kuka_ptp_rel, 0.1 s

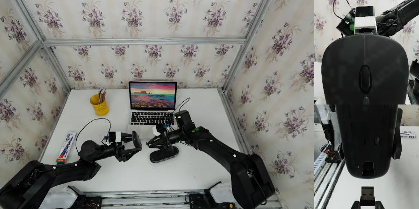R joints 25 80 48 -16 -67 -40, 204 -30 196, -16 94 -29, 99 15 -7, 13. L joints -33 77 15 75 47 -12, 197 32 225, 18 -97 15, -98 -17 3, 56. Camera -130 -41 876, 64 -2 -77, -3 -100 1

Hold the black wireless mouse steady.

R: PTP_REL {A1 0.44, A2 0.14, A3 -1.10, A4 2.95, A5 0.07, A6 1.63}
R: GRIP(0.0)
L: GRIP(45.3)
